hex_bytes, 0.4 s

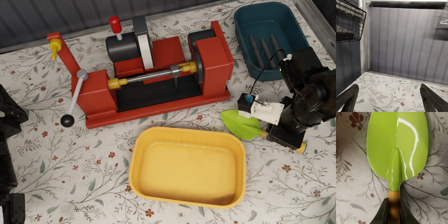R 203 602 252, -18 98 9, 46 1 89, 18. L -417 427 274, -42 -16 89, 91 -9 41, 93. Camera 625, -7 88 47, 100 8 0

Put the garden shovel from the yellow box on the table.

7F17F681480C7FB7FDE0B800800800800800800000
